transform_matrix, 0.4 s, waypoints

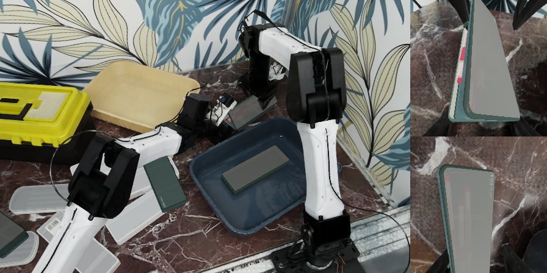R 456 -351 68, 5 -13 -99, -92 -39 0, 58. L 429 -246 13, 33 -79 -51, -92 -39 0, 67. Camera -134 10 704, 61 -20 -77, -30 -95 1
right matrix: 0.386 -0.921 0.050 0.456 -0.912 -0.389 -0.129 -0.351 0.138 0.004 -0.990 0.068; gripper: 0.058
left matrix: 0.200 -0.922 0.331 0.429 -0.468 -0.387 -0.794 -0.246 0.861 0.004 -0.509 0.013; gripper: 0.067

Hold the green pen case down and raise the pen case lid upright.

right matrix: 0.384 -0.922 0.040 0.438 -0.914 -0.386 -0.128 -0.360 0.133 0.013 -0.991 0.089; gripper: 0.026
left matrix: 0.208 -0.918 0.337 0.431 -0.473 -0.396 -0.787 -0.245 0.856 0.004 -0.517 0.014; gripper: 0.063
